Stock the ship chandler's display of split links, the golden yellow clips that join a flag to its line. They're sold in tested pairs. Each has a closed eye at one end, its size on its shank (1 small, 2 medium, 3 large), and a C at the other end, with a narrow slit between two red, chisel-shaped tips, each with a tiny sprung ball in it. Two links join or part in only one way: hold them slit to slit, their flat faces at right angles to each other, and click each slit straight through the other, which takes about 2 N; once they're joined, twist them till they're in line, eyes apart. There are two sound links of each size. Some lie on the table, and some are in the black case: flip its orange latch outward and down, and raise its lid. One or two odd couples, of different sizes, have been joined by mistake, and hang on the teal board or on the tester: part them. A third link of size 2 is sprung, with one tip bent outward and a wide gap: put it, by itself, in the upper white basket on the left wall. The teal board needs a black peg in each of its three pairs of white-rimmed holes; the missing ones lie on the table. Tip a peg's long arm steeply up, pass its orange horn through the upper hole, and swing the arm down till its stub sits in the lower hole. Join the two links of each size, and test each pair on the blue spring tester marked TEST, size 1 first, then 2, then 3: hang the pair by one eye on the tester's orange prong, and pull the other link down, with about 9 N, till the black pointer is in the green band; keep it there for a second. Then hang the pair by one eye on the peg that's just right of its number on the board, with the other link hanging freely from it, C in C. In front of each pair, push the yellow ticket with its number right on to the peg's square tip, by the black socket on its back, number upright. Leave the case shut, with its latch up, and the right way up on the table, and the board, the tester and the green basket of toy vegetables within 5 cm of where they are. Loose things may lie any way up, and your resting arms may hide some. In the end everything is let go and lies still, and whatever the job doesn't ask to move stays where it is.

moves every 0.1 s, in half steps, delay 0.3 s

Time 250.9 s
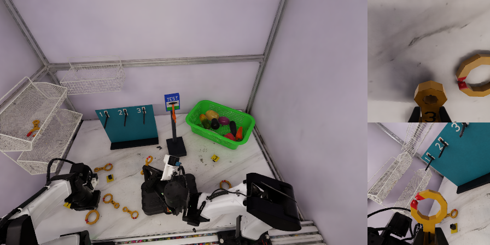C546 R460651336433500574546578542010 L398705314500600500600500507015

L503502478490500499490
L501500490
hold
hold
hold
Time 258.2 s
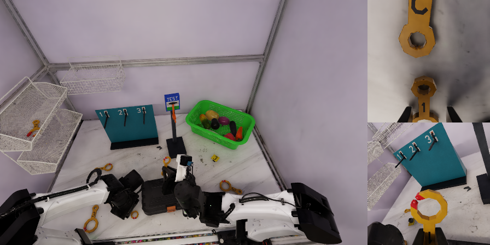C546 R479652335445518582575553539010 L440706312502600501544498590032

L492504497
L498502500
hold
hold
L500500500500500500468
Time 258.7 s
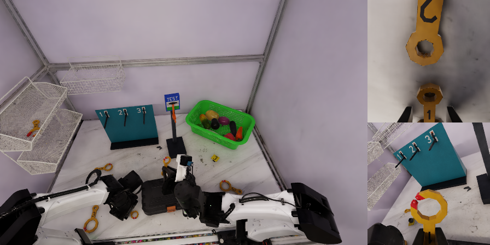C546 R479652335445518582575553539010 L439707311501600500544499590032

L500500500500500500468
L500500500500500500487
L500500498498500500491
L500500498498500500491
L500500498498500500491
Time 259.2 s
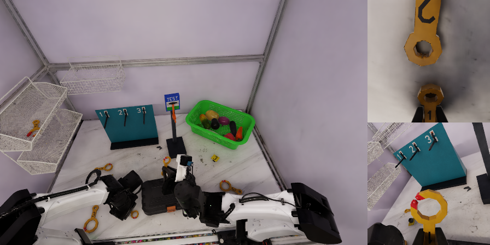C546 R479652335445518582575553539010 L439707312501600500544499590010

L500470500502500498491
L500440500504502498491
L500434502
L501416512512508493491
L493414512516514493491
L489418511518516493491
L489410515522518493491
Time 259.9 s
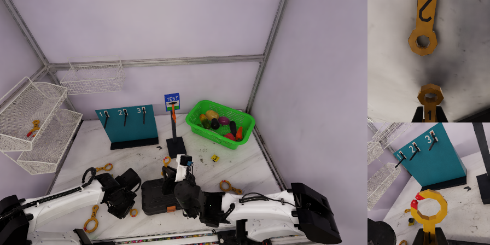C546 R479652335445518582575553539010 L439701312503600503545496589010

L489408517526520494491
L491412519526520496490
L491406521528520494490
L490404523530520496490
L492408524530520496490
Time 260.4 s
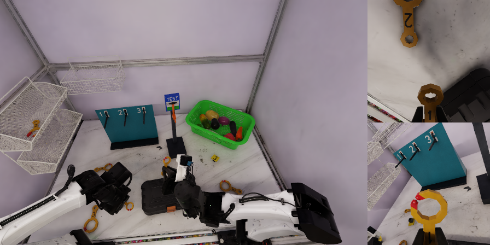C546 R479652335445518582575553539010 L437686314510598515552482583010

L492404524534520496490
L492402526536520496490
L492404526534518496490
L492398528538518496490
L494396528538518498490
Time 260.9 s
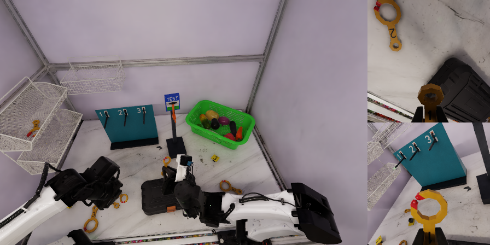C546 R479652335445518582575553539010 L435671317515594530560467573010

L494400526538516498490
L502396534542516497490
L507396541546516495490
L510412537540514495490
L533418548543516485490
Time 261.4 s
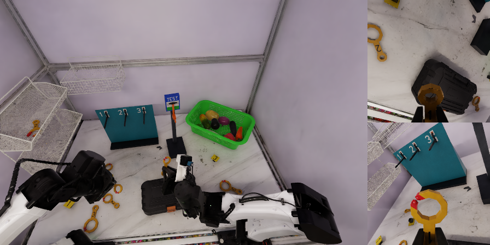C546 R479652335445518582575553539010 L433656321520587545566454559010

L554422560547520479490
L553432554543516479490
L564432558546520475490
L574432563548522471490
L565434552542520475490
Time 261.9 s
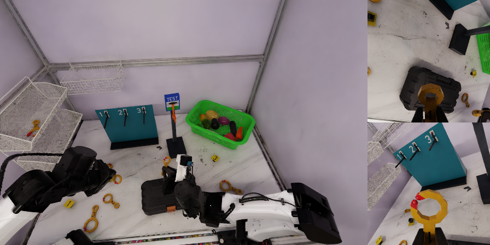C546 R479652335445518582575553539010 L435647326526577558570444544010

L572426557548522471490
L578418563552522469490
L567428552546520473490
L573418555550520471490
L578408559556522470490
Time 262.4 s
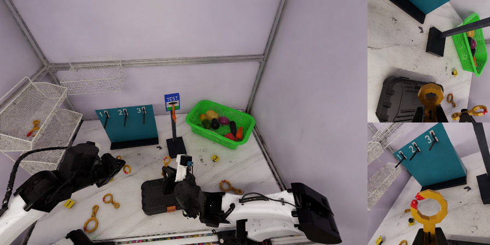C546 R479652335445518582575553539010 L443644334537565567568432528010

R495492516501496516491 L588400568564524468490
R492482532500494532491 L590396570568526466490
R487474539499490544491 L592386568572526467490
R477468539499486552491 L590376564574526465490
R468466532500480554491 L588368560576524465490
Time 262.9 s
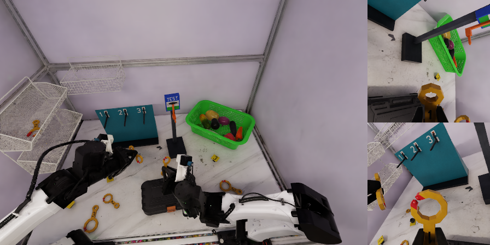C546 R479652336444516581573555539010 L453642345548548573564423509010

R468464526500480554491 L579368551576522465490
R473466516501482544491 L562374534566520468490
R473462518501484540491 L539384513554514473490
R473464520502486534491 L524392498544512477490
R474472522502488528491 L515406489535510480490
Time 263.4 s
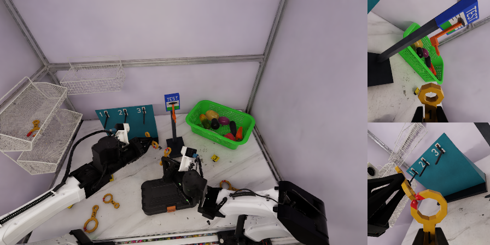C546 R477649345439501579555573541010 L467638358560523577556419481010

R473470520503490520491 L513420489529508484490
R473462518503492516491 L513430489525508486490
R475460518503496512491 L511434489523506487490
R475464516503496510491 L509440491521506487490
R477474519501498508491 L505446492517504489490
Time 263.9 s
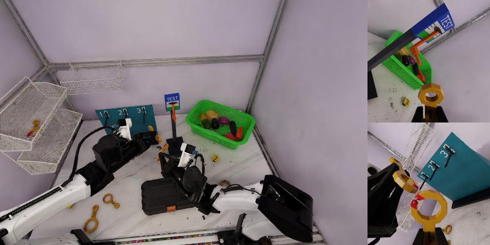C546 R474647349435493576542580543010 L470632360563511577551419470010

R479478519502498506491 L505454492515504491490
R481478519 L502466494511502493490
R483478515 L500474496506500494490
R485482511 L500482496
R487484509 L498490500
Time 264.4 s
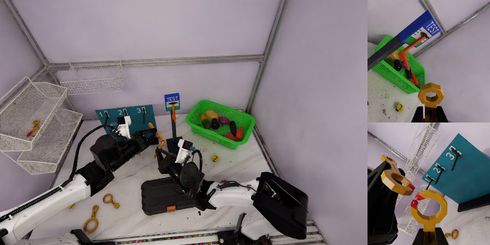C546 R471644351435491575539581544010 L471628360565504576547420464010

R489486507 L498494502
R489486507 L498496504
R489486507 L498498504
R491486507
R496490504 L498506502
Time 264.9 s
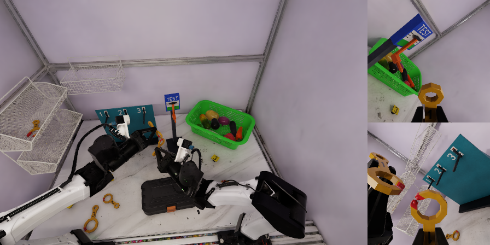C546 R470644352434490575538581544010 L471624359566500575545420461010

R498494502 L500506502
L500506502
L500506502
L500506502
L500504502
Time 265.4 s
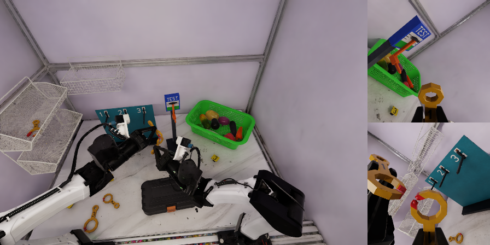C546 R469642353434489575537582545010 L471624359566499575545420460010

L500506500
L500504500
L500504500
hold
hold
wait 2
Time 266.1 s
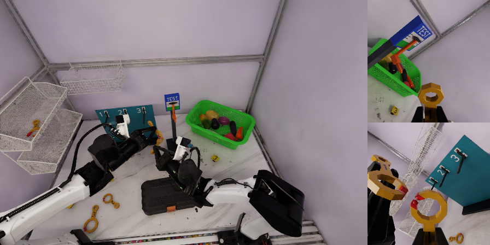C546 R469642353434489574536582545010 L471624359565500576545420461010

L498500502
L494500506500496500490
R500496500 L494500506
R500492500502500502491 L496500504
R500492500 L498500504
R500496500
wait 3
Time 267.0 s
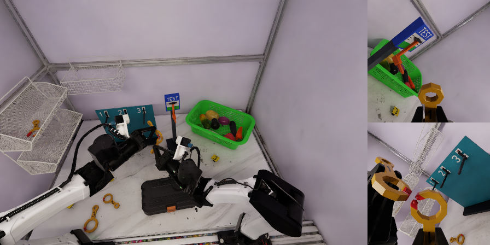C546 R469641353434488574536582545010 L471624360564500577546419462010

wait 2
R500496500
R500492500502500502491
R500488500
R500486500502500504491
R500482500
R500480500504500506491
R500482500
R500480500504500506491 L500504500
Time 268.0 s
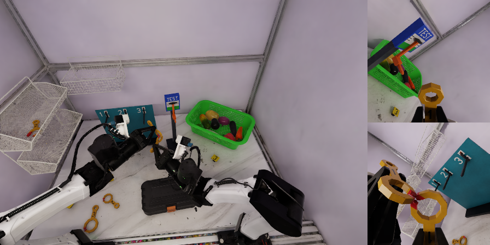C546 R469639353435486574535582546010 L471624360564500577546419462010

R500476500504500506491 L500506500
R500474500505500508491 L500506500
R500474500505500508491 L502506498
R500476498504500506491 L502510498
R502478498504500506491 L500510500
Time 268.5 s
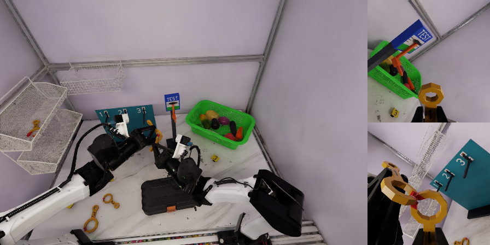C546 R468638353435485574534582546010 L470623360564499577545420462010

R502478498504500506491 L500510500
R502478498504500506491 L500510500
R502478498504500506491 L502510498
R502478498504500506491 L502510498
R502480498504500506491 L502510498
R502484498 L500510500
R504496498 L500508500
R502512498
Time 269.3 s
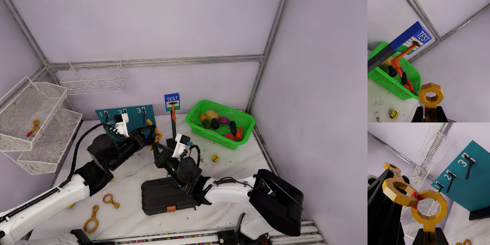C546 R468636353435483574532582547010 L470623360563499577545420462010

R502514498
R502514498
R502514498
R502512498
R502512498
R502510498 L500496498
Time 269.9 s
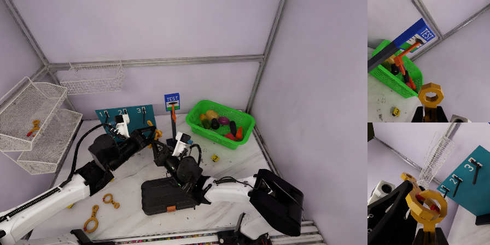C546 R468634353436479574530582549010 L470624360563501577546419463010

R500508498 L498494500
R500508500 L498492500
R500506500 L498492500
R500506500 L500492500
R498506500 L498492500
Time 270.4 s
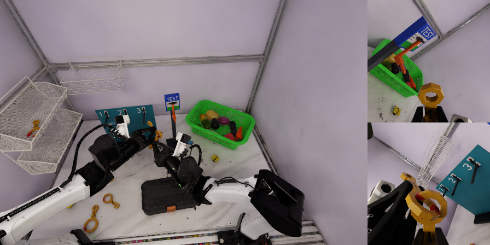C546 R469634353435480574530582548010 L471625360564501577546419463010

R498506500 L498492500
R498506500 L498492500
R500504502 L500494500
R498504500 L500494500
R498504500 L500492500
R502506502509502487491 L502494498511502511490
R506510506518502475491 L506494496521504523490
R506514506526502464491 L508492495530504534490
R508516507531502456491 L511488493534504538490
R506512502537502456491 L511486493537504541490
R506508502539502456491 L513484491537504543490
R506504504543500459491 L513482491539504545490
R506500504545500461491 L515480489539504545490
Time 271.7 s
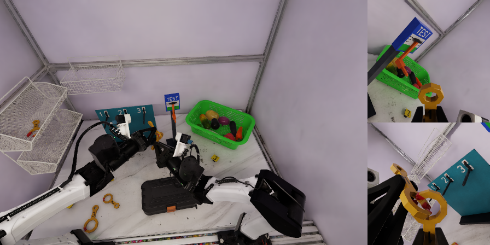C546 R470638354434484573544571555010 L471625360564501577557432454010

R506496504547500461491 L513480489539502545490
R504492502549498463491 L513484489539500545490
R504492504550498465491 L511486491539500545490
R504492504550498465491 L509486491539498545490
R502496504550498465491 L507484492539498545490
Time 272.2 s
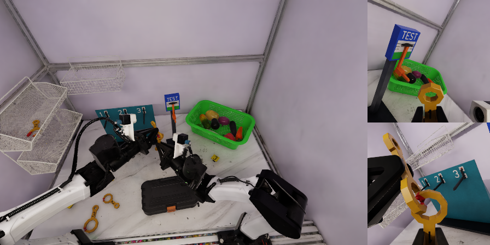C546 R471641356431486571558547566010 L472624359566501575568457441010

R502500504549498463491 L509484493539496545490
R500502504536498474491 L504482494528496532490
R496500500525498484491 L500484498517496521490
R494498498514498493491 L496486500509498511490
R496500500508498497491 L496486500506498506490
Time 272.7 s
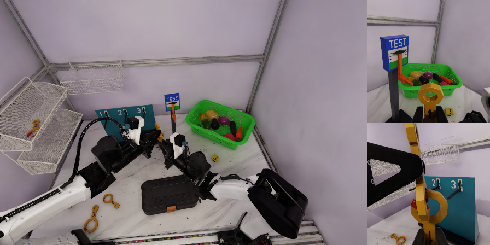C546 R473640358426484566565511575010 L475624357567501574574492433010

L496486500
L498486500
L498488500
L498492500
hold
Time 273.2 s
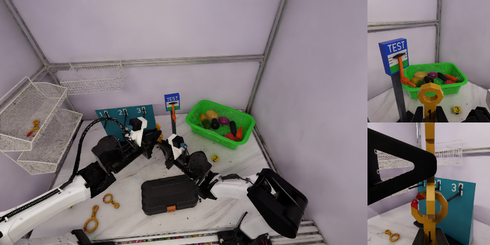C546 R473640357425483563564502577010 L475624357567502575575501433010

hold
hold
hold
hold
R500502500500500500528
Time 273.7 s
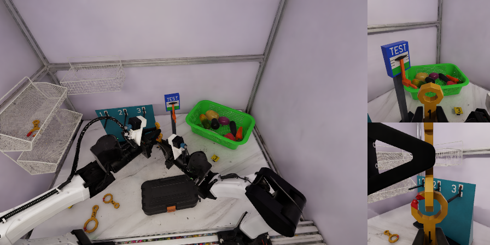C546 R473640357424482563564501577010 L474623357566502575575502434010

R500502500500500500528
R500500500500500500522
hold
hold
hold
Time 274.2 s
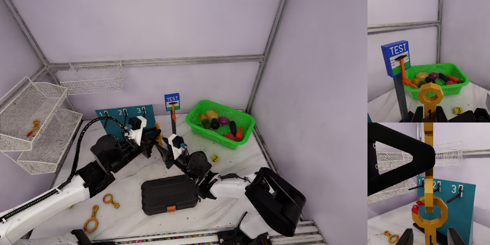C546 R473640357425481563564501577036 L474623357566502575575502434010

R523508481
R546514465498502498500
R559510452
R571492455496506496500 L506504506486492499490
R575494463491512489500 L509512515472484500490
R553506479487512487500 L509514515474486500491
R555528488477516478500 L509536523464480504491
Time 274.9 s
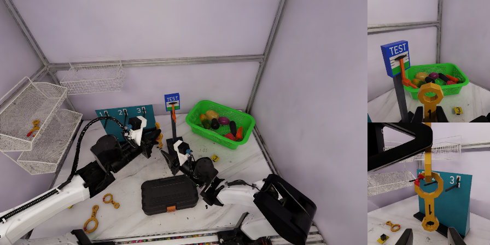C546 R480644352424484564564501577036 L475622357566502575575502434010

R560552496468522468500 L508558527455476507490
R577556493462526461500 L516562529449470509490
R587550490460530461500 L514562529449466509490
R587558494457530459500 L508566529449462511490
R587556494455530457500 L504572528449458513490
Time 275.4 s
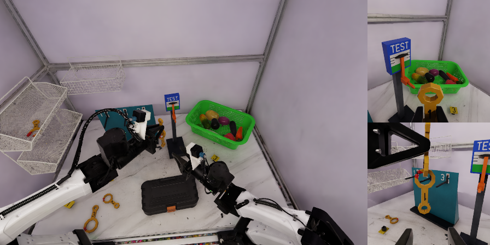C546 R492640346428491569569502572036 L478620359559512580581491441010

R591554490453530459500 L502574528451454515490
R593548482454530461500 L502576526455452517490
R598542476454530465500 L500578526459450521490
R600538472456530467500 L496578526462448526490
R602534471456530467500 L494578526468444530490
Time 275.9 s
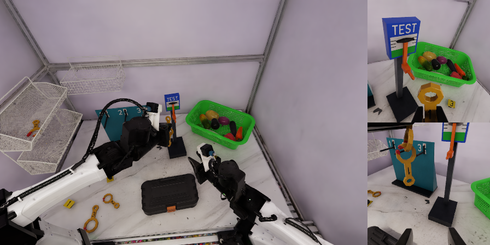C546 R508646344442521579581500559036 L484624363543534584590480462010

R600532468458528469500 L490578523472444532490
R601530464456526469500 L488580523480442537490
R595530462458524471500 L483578521483444539490
R562522466467512480500 L473568510488456535490
R528518470477502486500 L461566517492462536490
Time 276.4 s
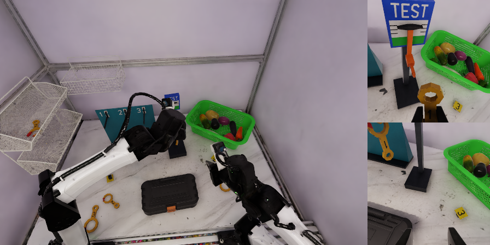C546 R526650342464548580591496542036 L492629369517551585598482492010

R508510474486496493500 L452560525494466536490
R501498482492496495500 L458548527496472532490
R501490488 L460552527496480528490
R499486490 L454554525492486528490
R498488494 L456548529494488524490
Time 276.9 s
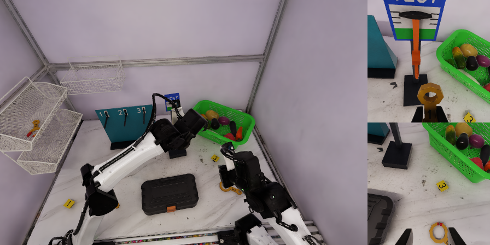C546 R537655339478563575594493533036 L495635374494554584599490513010

R498496496 L460542529495490520490
L468544524495492520490
L475548520495494520490
L477548519495494520490
L477550519495496520490
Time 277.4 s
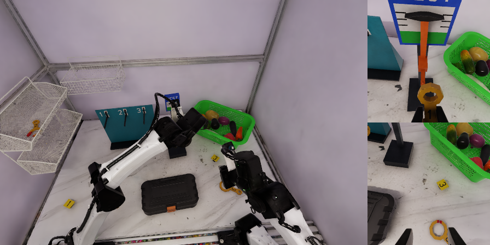C546 R537653338478564574594493534036 L492638378488554583598493518010

L475544518495494518490
L473540516495494518490
L473528512497494516490
L475528508497496516490
L476530506495496518490
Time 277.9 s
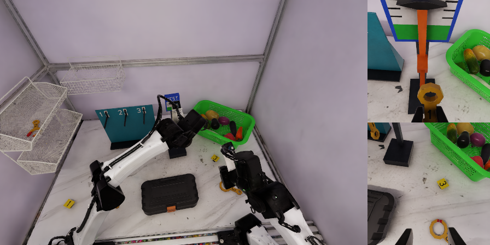C546 R537654337478564574594493534037 L492642380487554583598496518010

L474526504495496516490
L472518504497494514490
L474518504497494514490
L480508501497496510490
L486502499499498508490
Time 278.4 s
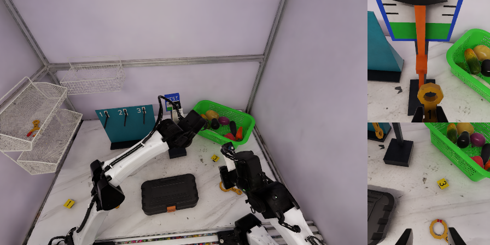C546 R537654337478564573594493534037 L491644381486554583598497518010

L492502497
L496500498
L498498498
L500496498
L500496498
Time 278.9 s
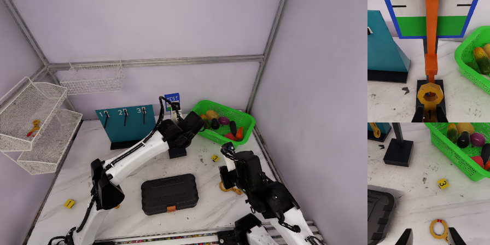C546 R537654337478564573594493534037 L489646382481554582598503520010

L500496498
L502496498
L502496498
L500496500
L502496498
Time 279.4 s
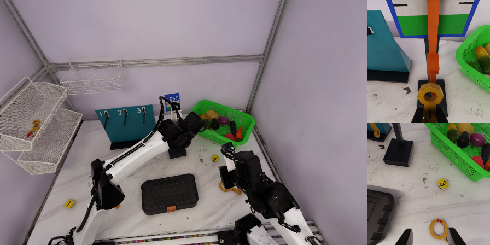C546 R537654337478564574594493534037 L488646382481554582598504520010

hold
L502496498
hold
hold
hold
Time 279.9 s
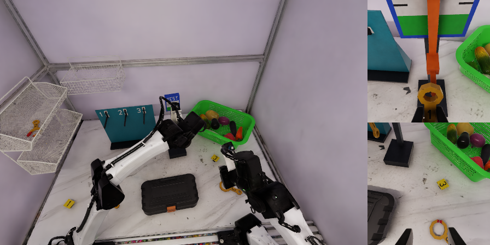C546 R537654338478564574594493534037 L488646382481554582598504520010

hold
hold
hold
hold
hold
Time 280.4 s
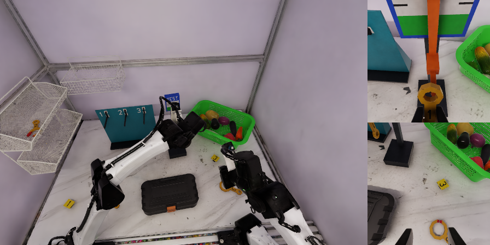C546 R537654338478564574594493534037 L488646382481554582598504520010

hold
L500498500
L500500500498500498490
L502512502496500500490
L506526502494500504490
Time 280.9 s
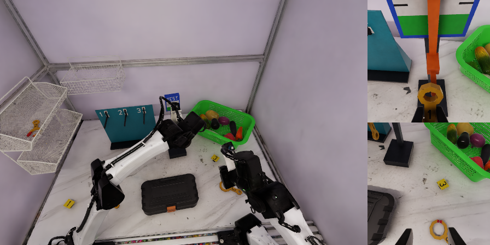C546 R537654338478564574594493534037 L488646382481554582598504520010

L510544505492502505490
L512560507489502509490
L514562507489502509490
L514562507489502509490
L514562507489502507490
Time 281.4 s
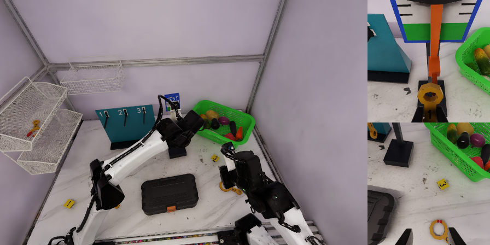C546 R537654338478564574594493534037 L488644381481554582598503521010

L509560511503500512490
L507560516515500515490
L501546518527500516490
L497508520535502510490
L496500524538502508490
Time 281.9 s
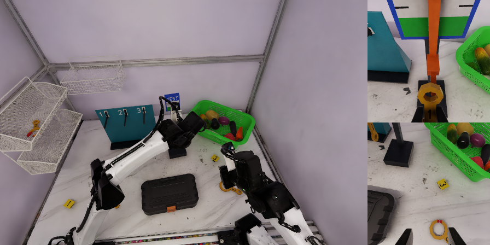C546 R537654338478564574594493534037 L488646382481554582598503521010

L494500526537500512490
L494502524527498510490
L494498526529498510490
L492492528531498510490
L495498522524500508490
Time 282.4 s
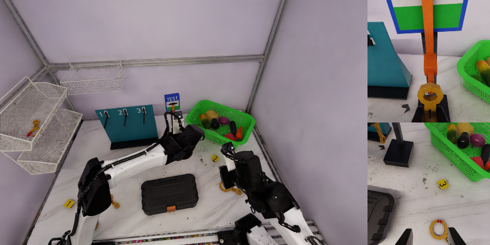C546 R537654338478564574594493534037 L488650384478533592598507521010

L495496520516500505490
L497496514508500503490
L497500508
L500502506
L500502506
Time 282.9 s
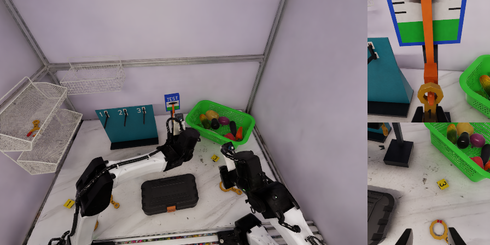C546 R537654338478564574594493534037 L487649387476518595597509523010

L500502506
L500500506
L500502506
L500500504
hold
